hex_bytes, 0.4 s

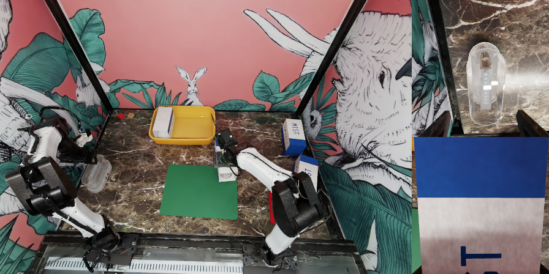R 90 770 449, -3 91 42, 100 0 7, 79. L -516 733 424, 1 100 10, 100 0 -6, 79. Camera 878, 0 80 60, 100 0 0

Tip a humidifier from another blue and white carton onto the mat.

6BA62A74981A8277E035C80080080080080080027B
